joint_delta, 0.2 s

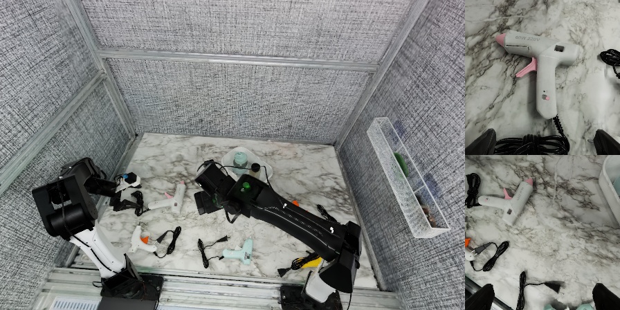R joints 61 95 96 -58 13 31, 236 43 252, 45 34 -82, 48 -87 -10, 85. L joints 34 110 77 -76 43 116, 300 367 108, 18 -70 -69, -97 -25 0, 88. Camera -111 -30 879, 65 2 -76, 6 -100 2

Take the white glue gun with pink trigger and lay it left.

done
